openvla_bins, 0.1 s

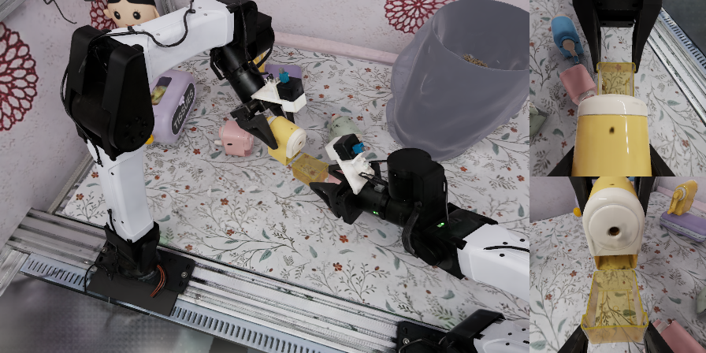R 113 5 638, -66 -28 70, 68 -62 39, 47. L 31 -80 648, 54 78 31, -67 62 -40, 47. Camera 695, -2 -53 -85

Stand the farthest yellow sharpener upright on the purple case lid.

127 125 126 129 127 129 94 128 128 128 128 128 128 86
